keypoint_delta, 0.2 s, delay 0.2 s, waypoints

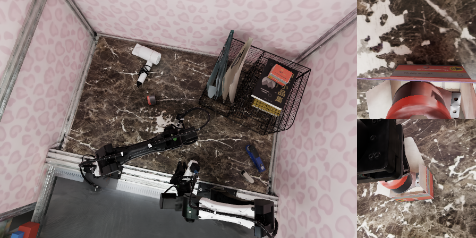R 13 915 -51, -7 60 80, 88 41 -23, 21. L -32 976 83, -5 98 17, 95 10 -28, 49. Camera 1068, 0 98 18, 100 0 0

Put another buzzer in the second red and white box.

R499499501505504497498500499 L506517500462495511544504487
